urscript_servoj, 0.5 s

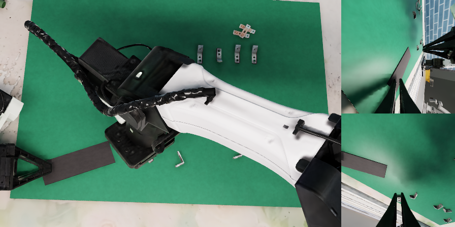R joints 51 110 80 -59 -2 14, 219 -26 54, -3 4 -100, 59 -80 -5, 7. L joints -9 88 19 3 55 -15, 197 132 19, 8 -85 -52, -19 -53 83, 6. Camera 1 -3 854, 32 -8 -94, -4 -100 7
servoj([0.8899, 1.9154, 1.3974, -1.0359, -0.0419, 0.2437]) # right
rq_move(234) # right
servoj([-0.1598, 1.5352, 0.3325, 0.0569, 0.9635, -0.2566]) # left
rq_move(238) # left

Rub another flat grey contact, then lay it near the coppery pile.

servoj([0.9624, 2.1679, 1.6793, -1.0362, -0.0587, 0.7803]) # right
rq_move(255) # right
servoj([-0.1674, 1.5466, 0.3109, 0.0097, 0.8726, -0.2718]) # left
rq_move(235) # left
